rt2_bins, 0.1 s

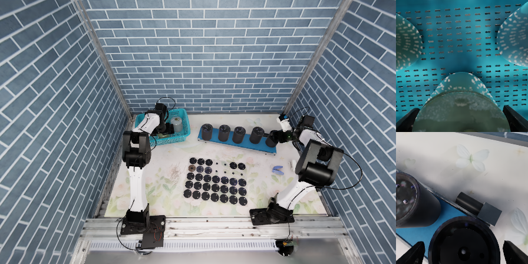R 406 -445 125, 64 19 -74, 25 -97 -3, 84. L 506 241 69, 29 3 -96, 8 -100 -1, 90. Camera -154 53 883, 63 -3 -78, -6 -100 -1

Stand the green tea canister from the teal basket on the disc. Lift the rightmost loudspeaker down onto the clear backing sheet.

0 128 128 126 126 131 128 15 128 128 126 128 128 128 0
